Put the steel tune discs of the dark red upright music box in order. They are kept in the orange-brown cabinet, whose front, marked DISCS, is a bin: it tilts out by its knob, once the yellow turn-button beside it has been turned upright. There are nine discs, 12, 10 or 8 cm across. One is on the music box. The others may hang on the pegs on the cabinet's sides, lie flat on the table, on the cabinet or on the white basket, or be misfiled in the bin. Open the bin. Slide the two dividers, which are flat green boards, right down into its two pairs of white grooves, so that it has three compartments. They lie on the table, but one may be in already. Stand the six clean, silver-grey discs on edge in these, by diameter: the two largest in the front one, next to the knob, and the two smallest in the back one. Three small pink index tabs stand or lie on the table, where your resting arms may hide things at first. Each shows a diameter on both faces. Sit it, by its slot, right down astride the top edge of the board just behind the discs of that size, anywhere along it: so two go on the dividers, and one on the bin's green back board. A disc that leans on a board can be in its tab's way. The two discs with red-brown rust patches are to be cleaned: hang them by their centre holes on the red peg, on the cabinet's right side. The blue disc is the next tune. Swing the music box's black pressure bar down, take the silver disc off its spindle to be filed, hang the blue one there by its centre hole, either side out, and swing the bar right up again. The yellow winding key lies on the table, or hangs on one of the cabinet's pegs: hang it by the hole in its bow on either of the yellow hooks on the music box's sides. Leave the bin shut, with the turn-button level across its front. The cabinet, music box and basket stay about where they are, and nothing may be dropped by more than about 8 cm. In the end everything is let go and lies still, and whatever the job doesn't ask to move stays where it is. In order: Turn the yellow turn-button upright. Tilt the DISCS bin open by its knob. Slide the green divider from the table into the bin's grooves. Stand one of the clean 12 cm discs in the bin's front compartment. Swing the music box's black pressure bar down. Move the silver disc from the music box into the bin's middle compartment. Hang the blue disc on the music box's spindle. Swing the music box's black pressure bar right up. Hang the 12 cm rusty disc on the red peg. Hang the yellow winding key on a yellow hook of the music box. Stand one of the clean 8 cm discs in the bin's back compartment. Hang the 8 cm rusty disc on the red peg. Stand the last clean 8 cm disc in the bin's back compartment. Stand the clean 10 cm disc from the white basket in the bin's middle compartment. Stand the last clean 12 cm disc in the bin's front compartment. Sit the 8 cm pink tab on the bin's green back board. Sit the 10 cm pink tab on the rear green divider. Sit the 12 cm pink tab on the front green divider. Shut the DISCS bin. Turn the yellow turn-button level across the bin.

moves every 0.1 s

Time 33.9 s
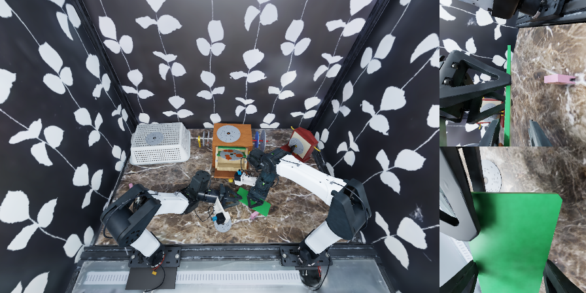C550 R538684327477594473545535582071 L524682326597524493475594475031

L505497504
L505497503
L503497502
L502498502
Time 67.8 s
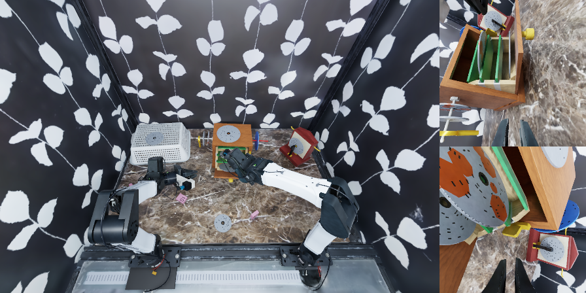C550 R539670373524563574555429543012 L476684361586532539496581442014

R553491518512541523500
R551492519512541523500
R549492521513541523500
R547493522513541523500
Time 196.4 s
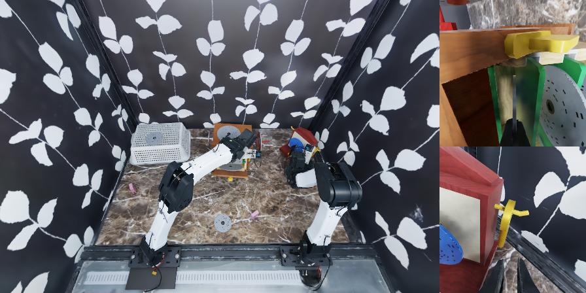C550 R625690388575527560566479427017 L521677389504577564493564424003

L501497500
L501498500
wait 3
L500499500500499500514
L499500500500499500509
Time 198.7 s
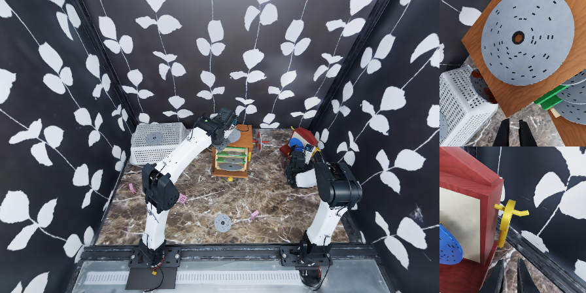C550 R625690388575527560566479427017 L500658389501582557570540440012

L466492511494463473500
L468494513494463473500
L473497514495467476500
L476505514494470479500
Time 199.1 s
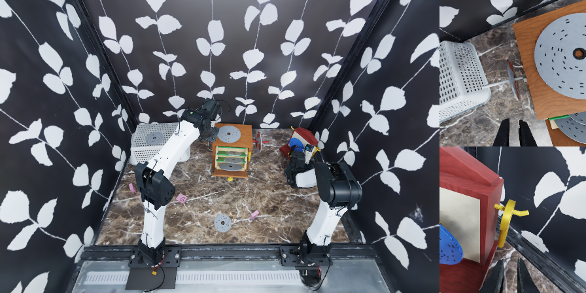C550 R625690388575527560566479427017 L487654396503583555596514474012

L482511510493477485500
L487512507494483489500
L493508501495490493500
L497504498497494496500
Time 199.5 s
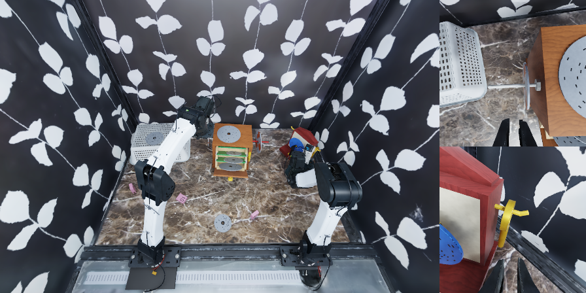C550 R625690388575527560566479427017 L484656399503585553599503490012

L498502497498497498500
L498503497498498499500
L498503497
L498503497
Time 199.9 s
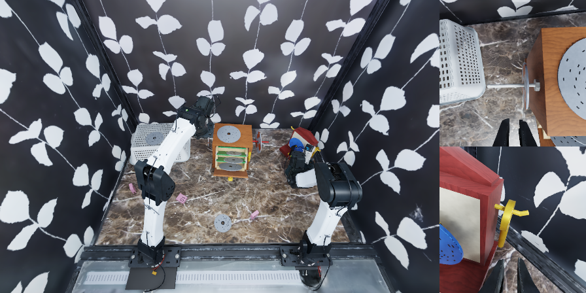C550 R625690388575527560566479427017 L484656399503585552600501492012

L498503497
L498503498
L498502499
L498502499
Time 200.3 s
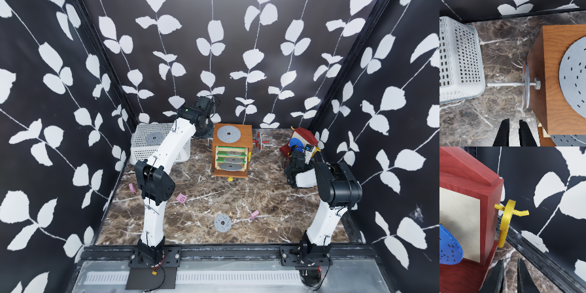C550 R625690388575527560566479427017 L483656398503586551600501492012

L499501500
L499501500
hold
hold
L504503502500500500507
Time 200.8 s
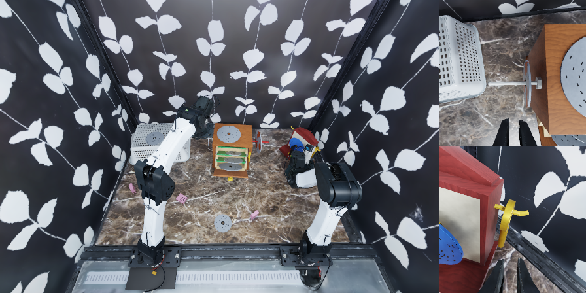C550 R625690388575527560566479427017 L483656398503586551600501492013

L509505504500499500507
L515509507501500499505
L520511510
L519511511
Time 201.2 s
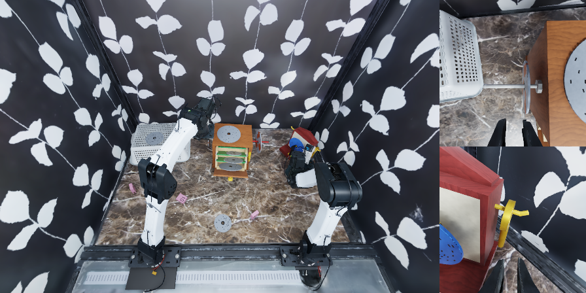C550 R625690388575527560566479427017 L484660399502587549600501494019

L516511512503501499500
L511510514504501499500
L507510514504500499500
L505516513
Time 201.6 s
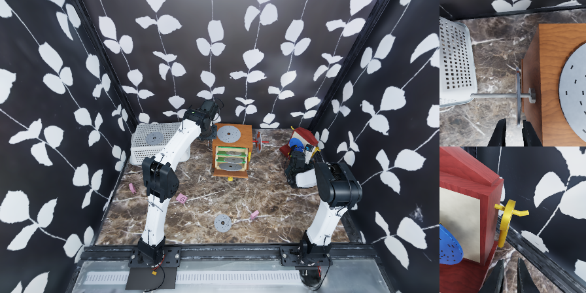C550 R625690388575527560566479427017 L488664402503586550600500493019

L504520512501500501500
L504516510
L504509508
L503503505
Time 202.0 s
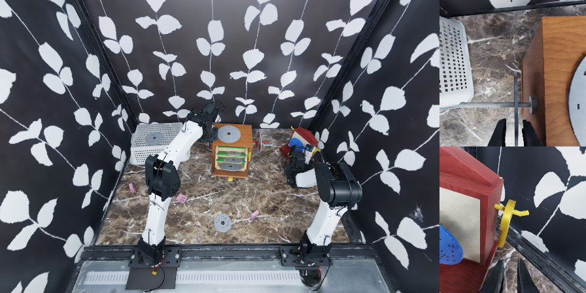C550 R625690388575527560566479427017 L488669404503587549600501493019

L502499504
L502499503
L501500503
hold
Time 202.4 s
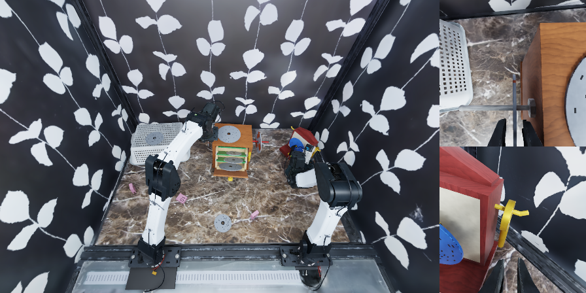C550 R625690388575527560566479427017 L489668405503586551600500493019

hold
hold
hold
L500501499499501500481
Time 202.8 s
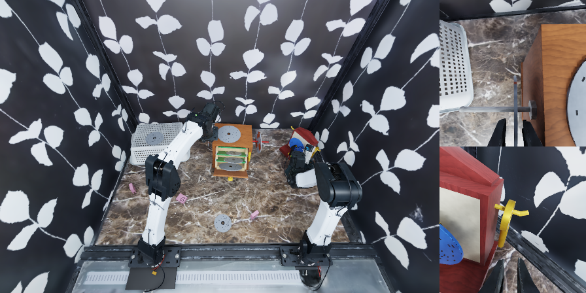C550 R625690388575527560566479427017 L489668405503586551600501493012

L500501499499501500481
L500500499500501500494
hold
hold
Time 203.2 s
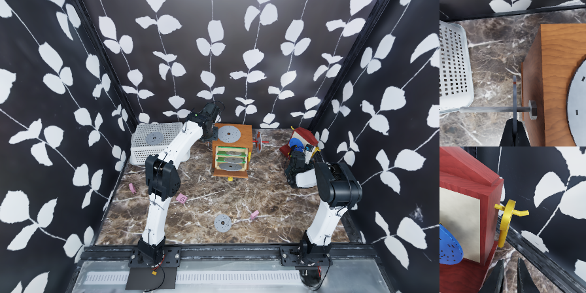C550 R625690388575527560566479427017 L489668405503586551600501493003

hold
L501501499
hold
L497499500
L493497502
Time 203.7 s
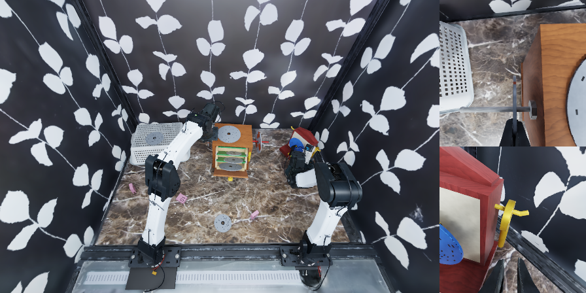C550 R625690388575527560566479427017 L489668405503586551600501492003

L486497502
L478497502
L471497503
L465498503
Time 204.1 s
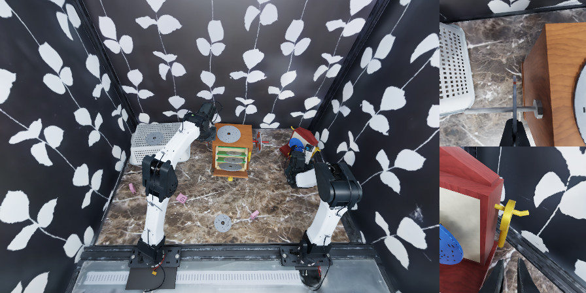C550 R625690388575527560566479427017 L486668405506586551600499490003

L463498503
L465498503
L469498503
L473498503
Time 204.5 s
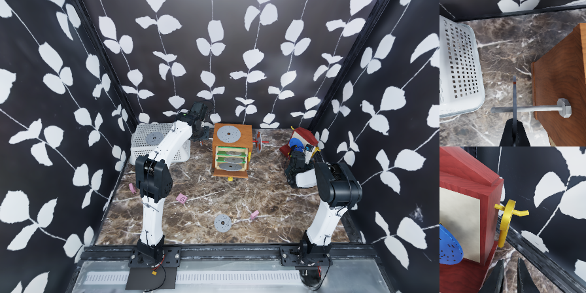C550 R625690388575527560566479427017 L479668406506586551600499490003

L475497502
L474497502500499503498
L469498502500498503498
L465498502500497503498
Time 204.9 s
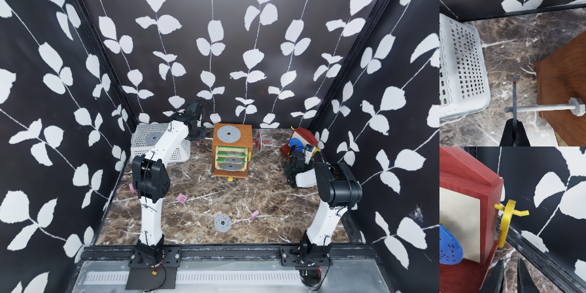C550 R625690388575527560566479427017 L474668406507586551599498489003

L470498502500496502498
L477498501500496503498
L477498501500495504498
L477498501500495505498
